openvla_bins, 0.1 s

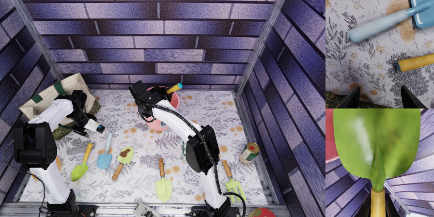R 33 -81 848, 58 -42 70, -50 -86 -10, 19. L -374 118 937, 9 61 79, -38 76 -53, 60. Camera 881, 0 -64 -77

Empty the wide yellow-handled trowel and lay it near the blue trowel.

126 128 127 128 131 125 0 128 128 128 128 128 128 164
